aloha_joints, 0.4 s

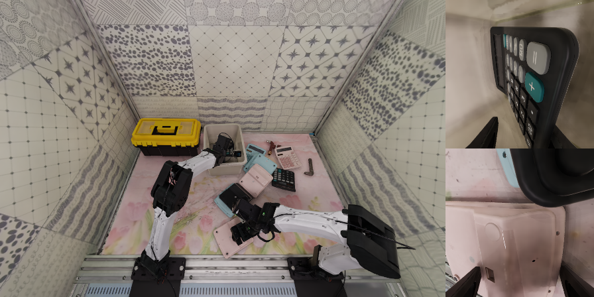R joints 62 91 49 -35 -9 35, 117 -29 25, -4 27 -96, 45 -86 -26, 88. L joints -30 127 95 -15 -21 70, 528 76 69, 71 0 -70, -70 0 -71, 49. Camera -44 60 799, 63 0 -77, 0 -100 0
[-0.516, 2.219, 1.652, -0.269, -0.368, 1.215, 0.53, 1.078, 1.585, 0.848, -0.603, -0.154, 0.618, 0.95]

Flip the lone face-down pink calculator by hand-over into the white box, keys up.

[-0.513, 2.283, 1.794, -0.609, -0.265, 1.135, 0.55, 1.059, 1.589, 0.842, -0.597, -0.189, 0.595, 0.62]
